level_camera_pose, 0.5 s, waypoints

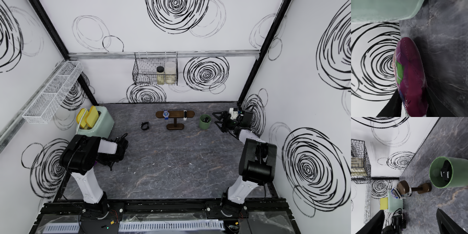R 236 703 583, -67 31 68, 32 94 -11, 74. L -480 851 398, -91 41 10, 40 91 -5, 30. Camera 882, 0 76 65, 100 0 0
R559676396433531568532594489074 L380713349409541510540591495030

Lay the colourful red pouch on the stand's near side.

L391699345414542528540591487000
